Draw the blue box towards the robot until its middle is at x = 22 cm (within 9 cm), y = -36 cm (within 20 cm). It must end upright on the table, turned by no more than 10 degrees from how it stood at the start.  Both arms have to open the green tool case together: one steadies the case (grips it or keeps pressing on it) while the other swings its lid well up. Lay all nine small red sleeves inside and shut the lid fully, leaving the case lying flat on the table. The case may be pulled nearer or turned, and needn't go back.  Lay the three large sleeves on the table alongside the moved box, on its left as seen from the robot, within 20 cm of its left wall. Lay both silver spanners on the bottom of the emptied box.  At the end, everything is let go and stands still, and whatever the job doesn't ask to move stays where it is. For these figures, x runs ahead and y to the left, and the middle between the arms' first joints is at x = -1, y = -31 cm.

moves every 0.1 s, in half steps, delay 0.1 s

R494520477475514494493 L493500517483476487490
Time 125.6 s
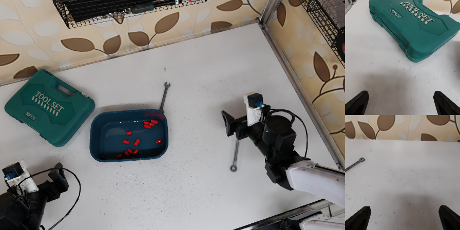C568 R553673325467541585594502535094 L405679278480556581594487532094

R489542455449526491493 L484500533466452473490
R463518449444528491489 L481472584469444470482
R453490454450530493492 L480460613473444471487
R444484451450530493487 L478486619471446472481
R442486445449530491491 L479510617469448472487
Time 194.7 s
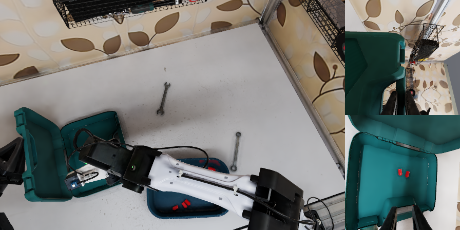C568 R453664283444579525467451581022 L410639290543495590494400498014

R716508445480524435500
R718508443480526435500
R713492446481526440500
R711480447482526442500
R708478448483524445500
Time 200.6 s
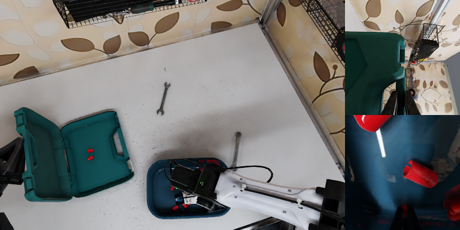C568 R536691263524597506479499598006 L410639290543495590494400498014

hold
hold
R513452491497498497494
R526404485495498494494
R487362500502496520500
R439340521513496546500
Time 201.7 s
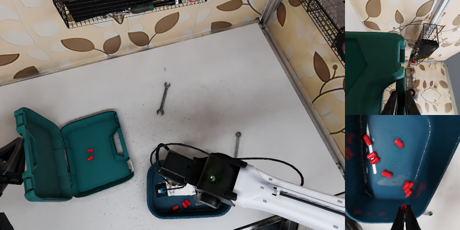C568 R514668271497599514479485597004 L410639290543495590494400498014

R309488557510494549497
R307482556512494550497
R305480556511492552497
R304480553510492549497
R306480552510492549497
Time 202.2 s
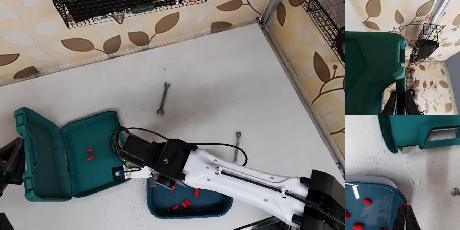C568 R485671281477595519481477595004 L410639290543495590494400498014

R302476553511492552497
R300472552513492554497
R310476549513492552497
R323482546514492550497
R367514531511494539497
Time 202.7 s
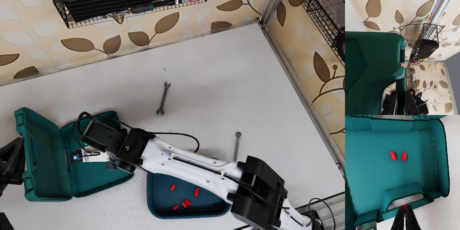C568 R451673293454586524485466593004 L410639290543495590494400498014

R405544517506494527497
R443554503503496518497
R459548498502496513497
R468530494502496513497
R475522492503496511497
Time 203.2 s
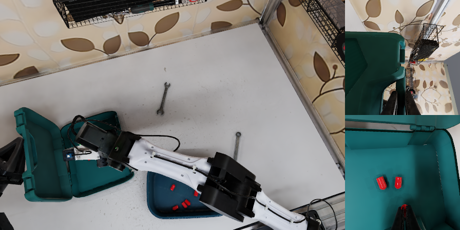C568 R442686296449582525487464592004 L410639290543495590494400498014

R475514492501496511515
R475506494501496511515
R475498494501496511511
R475494492501496511500
R477494493501496511500
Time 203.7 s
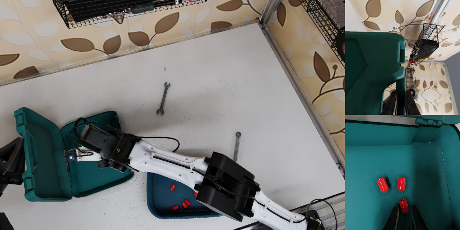C568 R441689296448582525487464592017 L410639290543495590494400498014

R477496493501496511500
R495464488499496502500
R516434482495498494500
R537386474494498494500
R545334468496496501500
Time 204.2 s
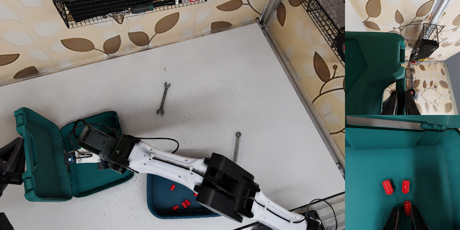C568 R441689294449583522485466593017 L410639290543495590494400498014

R570312448491492503500
R592316432487488502500
R623378412478484491500
R640440403470482481500
R654486394466480473500
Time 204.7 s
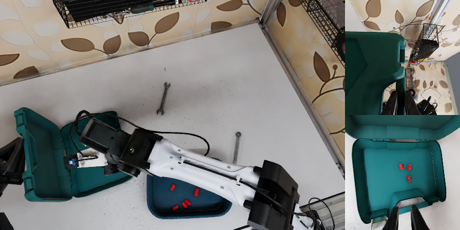C568 R456663284448585513479473594017 L410639290543495590494400498014

R655496395465480471500
R653486396466482475500
R648472399467482479500
R632468409471484487500
R619470419476484490500
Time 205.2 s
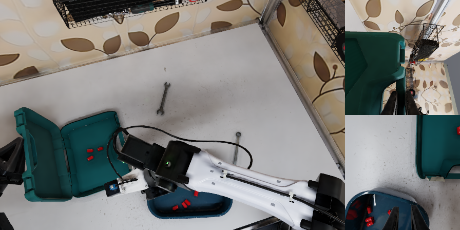C568 R484666265465593489466498594017 L410639290543495590494400498014

R592492438481488494500
R570512455486492498500
R556536467489496495500
R548546473490498493500
R526522485
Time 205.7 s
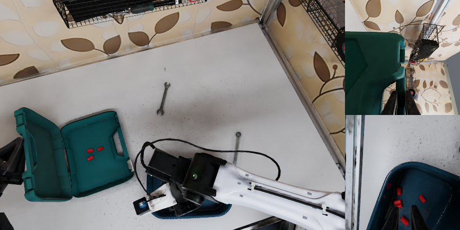C568 R501672254474594477461512591017 L410639290543495590494400498014

R510496495
R500482500500500506500
R502480499
R505482497
R507482498
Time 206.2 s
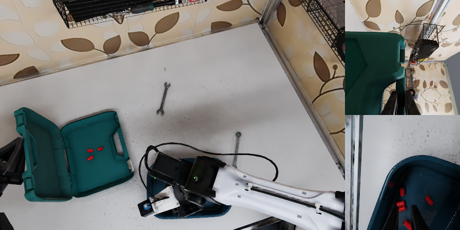C568 R502675253475594476461513591017 L410639290543495590494400498014

R507482496
R507484496
R506492495
R505498497
R504502499
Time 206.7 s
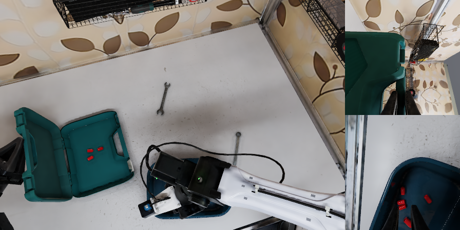C568 R502673253472593476461512591017 L410639290543495590494400498014

hold
hold
hold
hold
R489524501502500507500
R479544500505500512500
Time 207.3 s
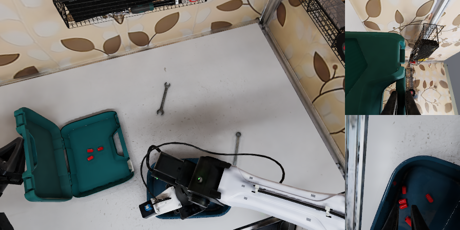C568 R503673252473593476461512591017 L410639290543495590494400498014

R487568496503500509500
R490576499503500505500
R490570499501500502500
R490564499500500500500
R492550498500500500500
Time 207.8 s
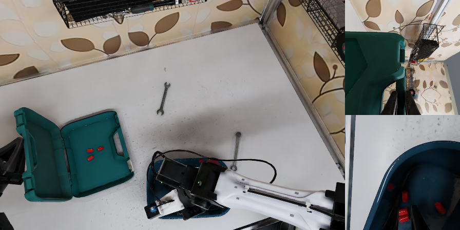C568 R505685251473593476461512591017 L410639290543495590494400498014

R495540496501500498500
R495530496
R497522497
R496516499
R499516498
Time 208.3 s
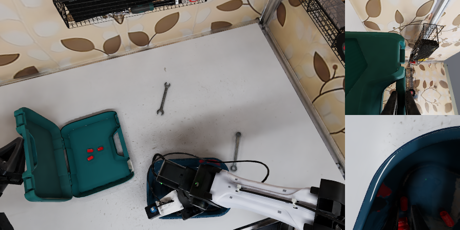C568 R504689251473593476460512591017 L410639290543495590494400498014

R499516498
R499516498
R499514498
R500508500
hold
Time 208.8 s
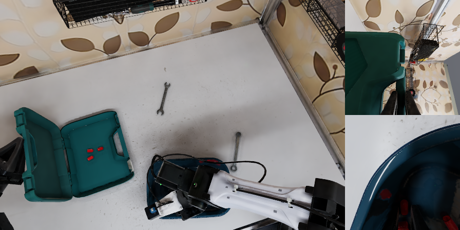C568 R504691251474593475460513591017 L410639290543495590494400498014

hold
hold
R501502502500502500490
R502502501500502500490
R502502501500500500495
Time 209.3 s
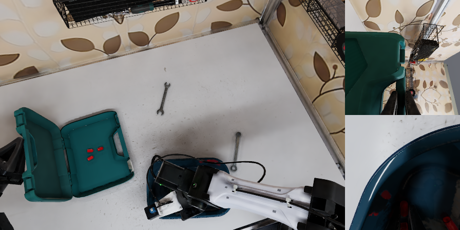C568 R504691251473593475460513591009 L410639290543495590494400498014

hold
hold
hold
hold
R513458506503500497494
R526418510508502494494
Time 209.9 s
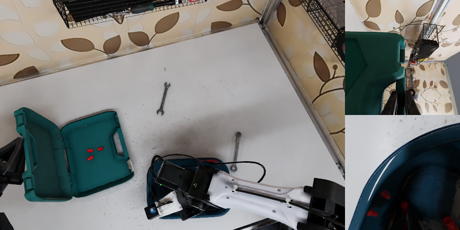C568 R504691251473593475460513591004 L410639290543495590494400498014

R490368524523500513500
R447330538538498539500
R396360554544496547500
R367406558543494543497
R348458567541496536497
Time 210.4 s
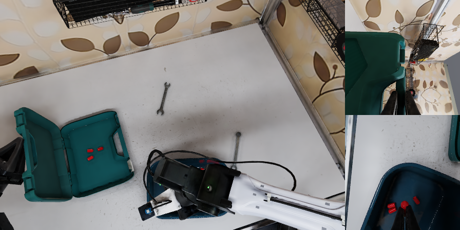C568 R497670256461591490460493591003 L410639290543495590494400498014

R337486574540496533497
R332490578542496534497
R323478580543496538497
R315462579545494543497
R310456580547494546497
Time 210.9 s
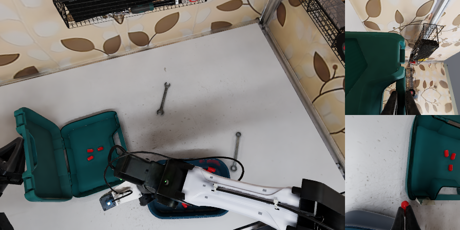C568 R469673268449586507460470586003 L410639290543495590494400498014

R320464570543496544497
R332476564537496543497
R375508546527498533497
R408530535520498525497
R446538519514500517497
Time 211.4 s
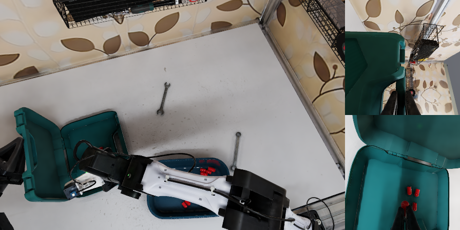C568 R441679279435573519464448578003 L410639290543495590494400498014

R462530514510500514497
R472512510509500513497
R477508506507498511497
R482504503506498508521
R487504502505500506521
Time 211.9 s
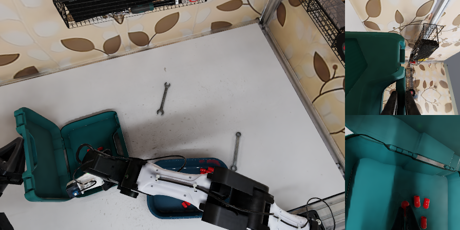C568 R438687281433572521465446576006 L410639290543495590494400498014

R489498503505500506515
R486494504504500507500
R487494502504500507500
R489494503505500506500
R507464498502500499500
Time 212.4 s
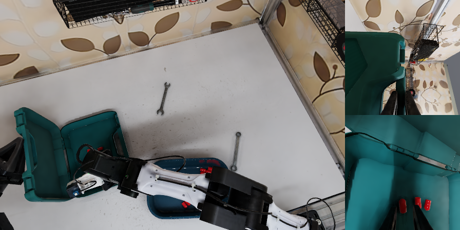C568 R438688281433571521466445576023 L410639290543495590494400498014

R526436491499500489500
R549392475495496488500
R565342464495492490500
R594326453492486491500
R619340444487480488500
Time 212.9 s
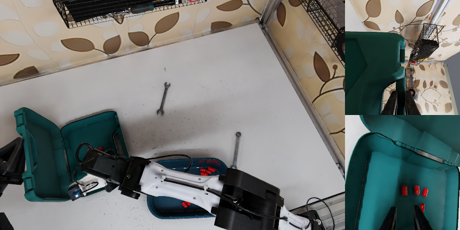C568 R444678278438576520461448576023 L410639290543495590494400498014

R652408433477476474500
R674466432471474464500
R688502432467474457500
R692508431468476455500
R687494429469474459505
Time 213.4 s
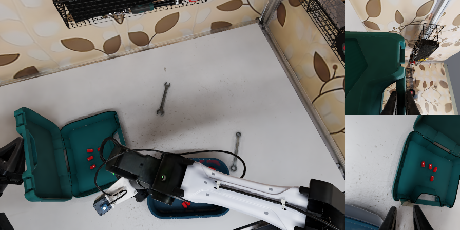C568 R475666267452588501443468576023 L410639290543495590494400498014

R683482426467474463505
R664478435471476472500
R649480445473480477500
R613500457479484485500
R585516467484490491500
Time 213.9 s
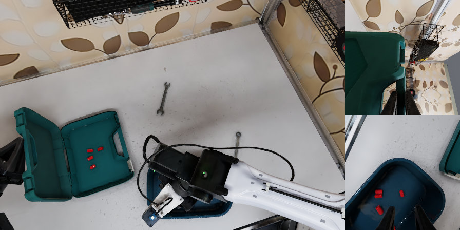C568 R501666259468594486432487572028 L410639290543495590494400498014

R566538468485492489500
R557548469485496489500
R534524477489496496500
R517502486491498501500
R502484492494498506500
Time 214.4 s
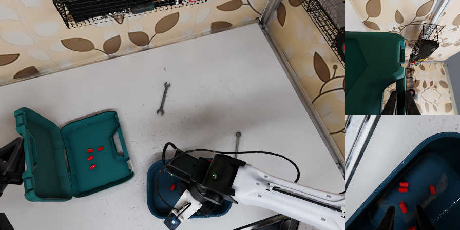C568 R513676255478595479429499570028 L410639290543495590494400498014

R502482492494500505500
R505482489493500502500
R507482490493500502500
R509484490493500502500
R509484492
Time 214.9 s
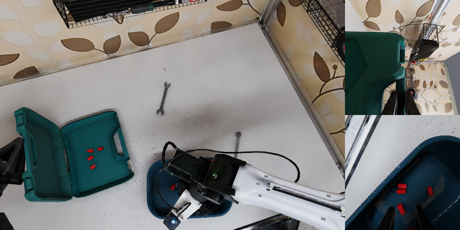C568 R512675255476595478429498570028 L410639290543495590494400498014

R506490494
R504496495
hold
hold
hold
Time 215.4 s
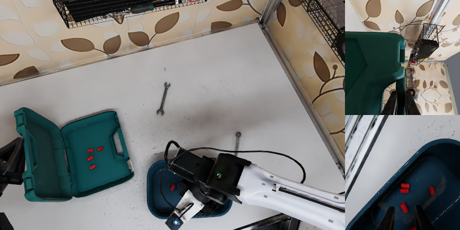C568 R513674254475594476429499570028 L410639290543495590494400498014

hold
R485522508505500506500
R472544517507500512500
R479570513506500508500
R490586505502500501500
R497580503
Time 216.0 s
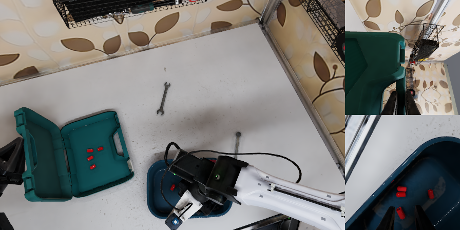C568 R512679254473594478429496570028 L410639290543495590494400498014

R499568504501500498500
R499550504500500500500
R499542502501500498500
R501532502
R502524501
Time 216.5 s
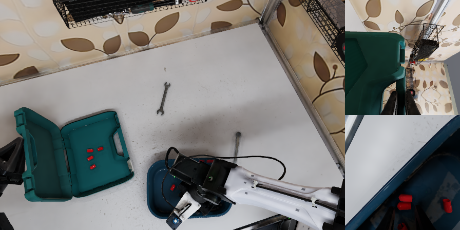C568 R512689254474594477429498570028 L410639290543495590494400498014

R502520501
R502518501
R504518501
R504518499
R504516499
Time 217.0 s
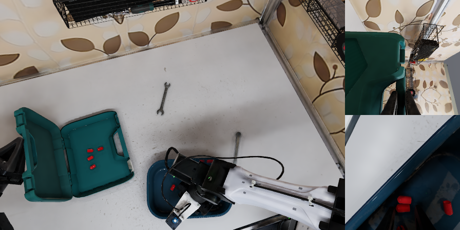C568 R512690254474594477429498570028 L410639290543495590494400498014

R504510501
R501504502
hold
hold
R502500501501500498485
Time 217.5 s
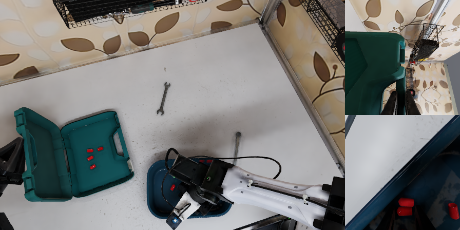C568 R512691254475594476429498570028 L410639290543495590494400498014

R502502501501500498485
R502502501501500498492
hold
hold
hold
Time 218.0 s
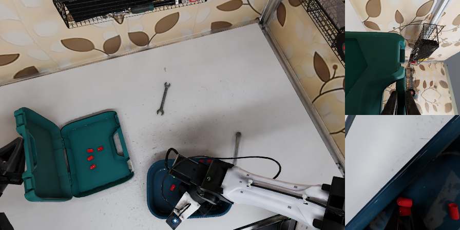C568 R512691254475594476429498570014 L410639290543495590494400498014

R514458496496512493485
R525418493494522486485
R495370509501534502488
R456332526511542526488
R413360547513548533488
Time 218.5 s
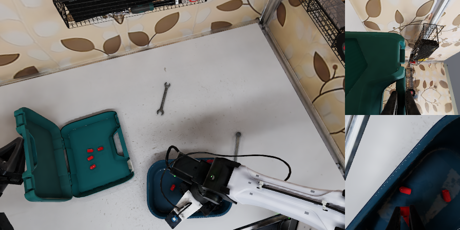C568 R513681255475594479435500576012 L410639290543495590494400498014

R387404555510550530490
R368458562506550523490
R354488566504548520490
R344494574504550522490
R336486578507550525490
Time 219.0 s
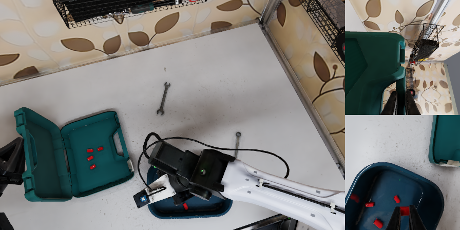C568 R493670265460591493459489590012 L410639290543495590494400498014

R334480579508550528490
R336478578510548528490
R334476579510548530490
R332476578511548533490
R332476570512540537490
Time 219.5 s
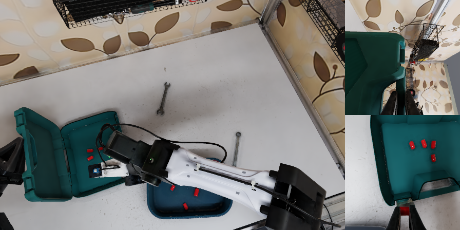C568 R463674280452587510486482597012 L410639290543495590494400498014

R338476559513532540490
R384514538508520530490
R426548523504514520490
R465558512503508511490
R477550508503506509490
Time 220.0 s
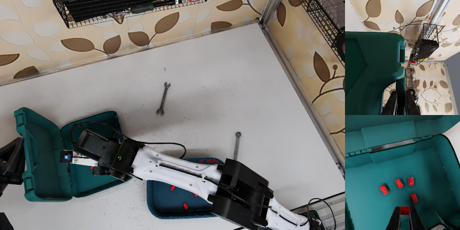C568 R442682288445581520502477597012 L410639290543495590494400498014

R482534503501504509490
R482522503501504509490
R479508502503504511515
R480500502503504511515
R480494502503504511513
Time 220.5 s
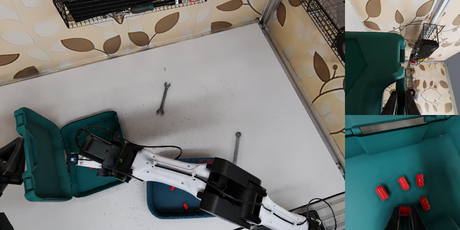C568 R443690289447582521503477597020 L410639290543495590494400498014

R484496499501502509500
R486496498500502508500
R486496498500502506500
R502458492499502502500
R519420487497500495500
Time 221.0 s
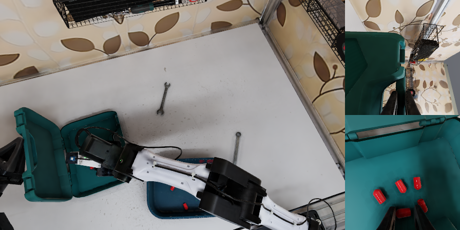C568 R442690289445581522504477597026 L410639290543495590494400498014

R561386477491510489500
R598352467486518485500
R612346457480534483500
R616364450475546478500
R629418435468554467500
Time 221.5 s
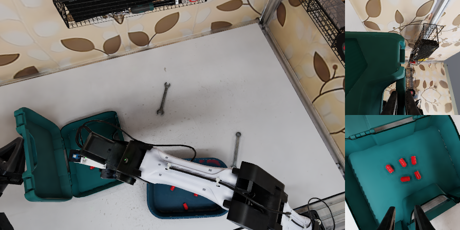C568 R454674284454587520512484598026 L410639290543495590494400498014

R647462422461558457500
R661474419458562452495
R667468417460564452495
R665462419460566454500
R664462414460564454500
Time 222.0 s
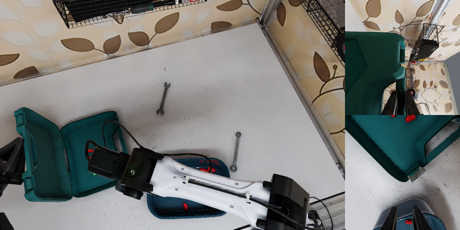C568 R480670269487599509547499588022 L410639290543495590494400498014

R655464416458562458500
R648468418460560461500
R622482437466550469500
R595496456473542477500
R577514467481528482500
